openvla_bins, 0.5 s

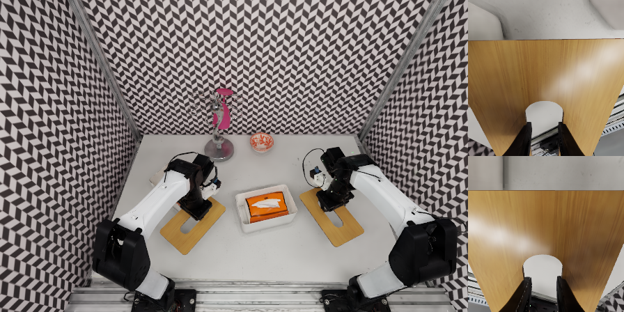R 325 178 820, 2 63 78, 91 -33 25, 28. L -126 201 809, 0 65 76, 78 47 -41, 28. Camera 890, -1 -63 -77

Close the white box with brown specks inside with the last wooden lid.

77 121 138 128 73 55 105 105 100 153 124 68 47 104
